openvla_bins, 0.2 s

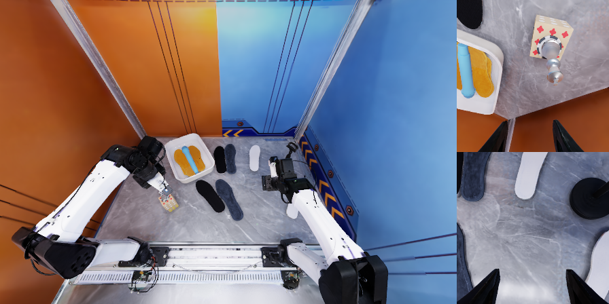R 209 144 713, -5 12 99, 100 -8 6, 68. L -321 118 637, -17 43 89, -63 65 -43, 49. Camera 788, -1 -65 -76

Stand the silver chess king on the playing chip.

128 128 128 128 128 128 190 128 128 128 128 128 128 138
